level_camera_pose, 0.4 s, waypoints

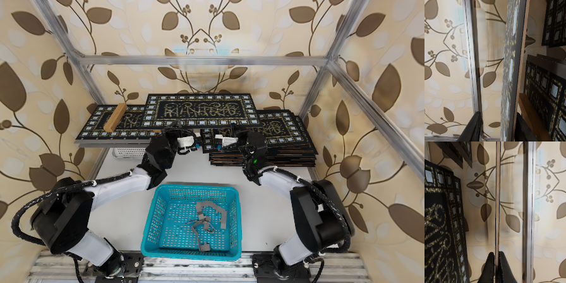R 89 537 528, -32 2 95, 5 -100 4, 4. L -143 511 510, 15 -1 99, -1 100 2, 32. Camera 798, 0 77 64, 100 1 0
R522634382468502595505400504004 L464628378515499599499600502032

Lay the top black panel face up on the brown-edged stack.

R529633382468500595503400501000 L462630368516502599496600499062
